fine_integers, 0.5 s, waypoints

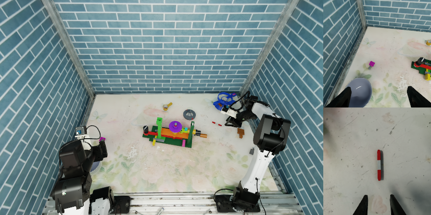R 444 -367 59, 23 44 -87, 88 -48 -1, 32. L 185 342 292, 84 16 -52, 19 -98 0, 83. Camera -126 62 903, 64 -1 -77, -1 -100 1
44372,-36726,5855,-24044,-14297,-6352,3177,18519,34238,29202,-26477,-2545,-14886,8285

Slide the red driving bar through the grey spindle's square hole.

45627,-34826,1820,-24071,-14311,-6352,3166,18516,34247,29194,-26476,-2552,-14883,8198
